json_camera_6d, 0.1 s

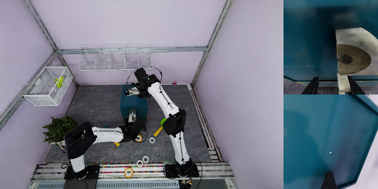R -17 -9 870, -23 25 94, -23 -95 20, 0. L -66 162 894, -6 -44 90, 100 2 7, 45. Camera 899, -1 -64 -77
{"right": {"position": [-0.017, -0.009, 0.870], "rotation": [-0.946, 0.168, -0.278, -0.228, -0.953, 0.200], "gripper": 0.000}, "left": {"position": [-0.066, 0.162, 0.894], "rotation": [0.048, -0.897, -0.440, 0.997, 0.018, 0.073], "gripper": 0.045}}

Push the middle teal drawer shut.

{"right": {"position": [-0.015, -0.003, 0.874], "rotation": [-0.947, 0.170, -0.271, -0.234, -0.946, 0.225], "gripper": 0.000}, "left": {"position": [-0.056, 0.148, 0.893], "rotation": [0.014, -0.882, -0.470, 0.999, -0.003, 0.034], "gripper": 0.046}}
